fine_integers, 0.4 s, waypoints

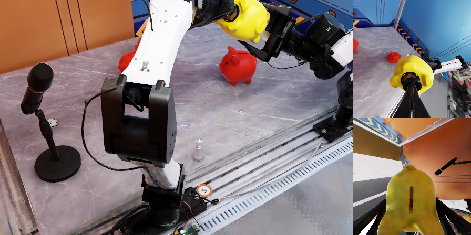R 177 -51 308, 35 81 48, -10 54 -83, 94. L 183 28 363, 31 -85 -43, -69 -51 51, 1. Camera -416 520 712, 64 -39 -66, -52 -86 0
17740,-5102,30768,-10020,3795,-836,9381,18350,2847,36295,20211,-6408,8127,89

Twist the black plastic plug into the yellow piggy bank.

17741,-5104,30759,-10026,3802,-836,5311,18711,2565,35911,20299,-6430,8124,0
